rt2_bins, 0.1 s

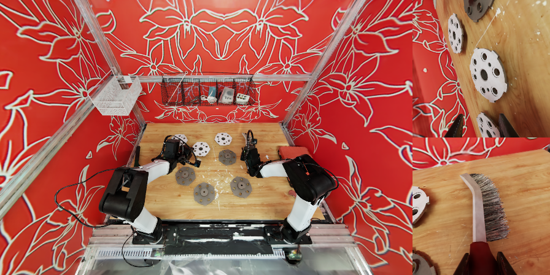R 441 -203 56, 84 -16 -51, -22 -98 -5, 30. L 407 160 102, 66 -47 -59, -48 34 -81, 36. Camera -60 64 791, 64 1 -76, 0 -100 -1

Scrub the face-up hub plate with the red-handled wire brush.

0 128 128 125 128 128 128 255 128 128 128 128 128 128 156
